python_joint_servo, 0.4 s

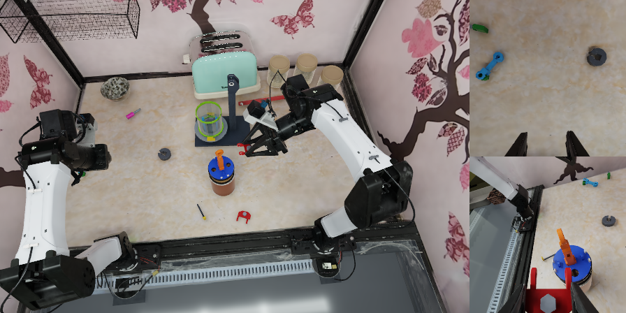R joints 18 87 79 -77 -63 -64, 218 -89 274, -20 87 -45, 95 7 -29, 42. L joints 11 66 66 -66 4 8, 251 334 210, 42 1 -91, 1 -100 0, 33. Camera -133 -28 915, 45 -3 -89, -8 -100 -1
right.servo_j([0.307, 1.513, 1.385, -1.345, -1.100, -1.123])
right.gripper.move(0.042)
left.servo_j([0.195, 1.152, 1.151, -1.156, 0.070, 0.143])
left.gripper.move(0.033)

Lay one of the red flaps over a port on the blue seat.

right.servo_j([0.321, 1.555, 1.295, -1.178, -1.060, -1.342])
right.gripper.move(0.000)
left.servo_j([0.198, 1.147, 1.166, -1.178, 0.071, 0.138])
left.gripper.move(0.034)
